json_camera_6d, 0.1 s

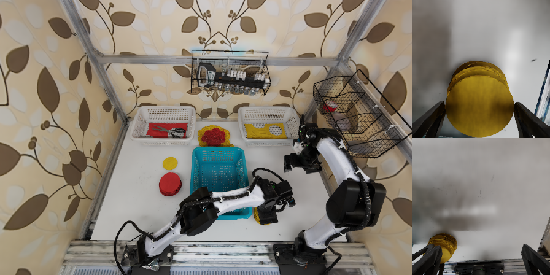R 401 147 839, -1 63 78, 100 5 -3, 93. L 256 321 822, 25 59 76, 8 77 -63, 81. Camera 900, 0 -62 -79
{"right": {"position": [0.401, 0.147, 0.839], "rotation": [0.062, -0.777, 0.626, 0.998, 0.053, -0.034], "gripper": 0.093}, "left": {"position": [0.256, 0.321, 0.822], "rotation": [0.966, -0.215, -0.145, 0.078, 0.774, -0.628], "gripper": 0.081}}

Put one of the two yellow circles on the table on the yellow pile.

{"right": {"position": [0.401, 0.147, 0.839], "rotation": [0.062, -0.777, 0.627, 0.998, 0.052, -0.034], "gripper": 0.093}, "left": {"position": [0.260, 0.320, 0.822], "rotation": [0.959, -0.227, -0.167, 0.078, 0.783, -0.617], "gripper": 0.078}}
